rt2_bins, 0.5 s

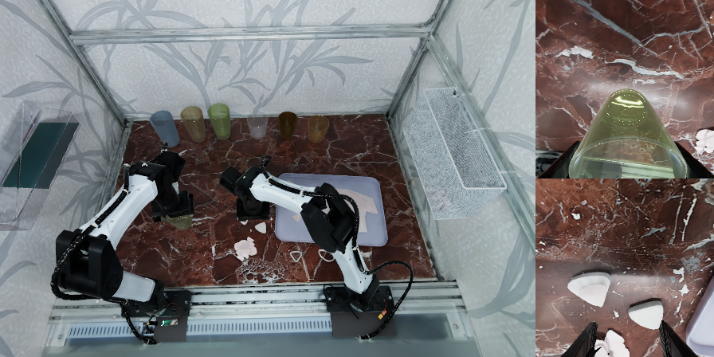R 259 11 50, 1 1 -100, 4 -100 -1, 53. L 240 243 121, -1 0 -100, 22 -98 0, 72. Camera -132 -36 963, 51 0 -86, -2 -100 -1

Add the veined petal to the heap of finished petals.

0 139 152 118 126 128 81 109 128 128 128 128 128 128 116
